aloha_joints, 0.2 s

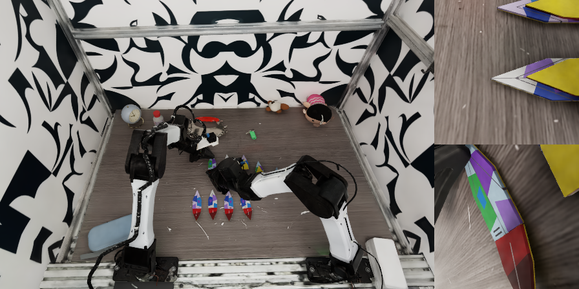R joints 52 123 64 20 4 92, 338 107 24, 53 58 -61, -42 -45 -79, 34. L joints -8 135 94 -36 51 75, 439 109 16, 0 -77 -63, -100 -2 2, 2. Camera -148 70 882, 60 1 -80, 1 -100 -1
[-0.138, 2.361, 1.633, -0.630, 0.883, 1.303, 0.02, 0.909, 2.146, 1.124, 0.344, 0.066, 1.612, 0.36]

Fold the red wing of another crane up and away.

[-0.137, 2.355, 1.616, -0.630, 0.859, 1.314, 0.02, 0.908, 2.175, 1.182, 0.286, 0.066, 1.615, 0.36]
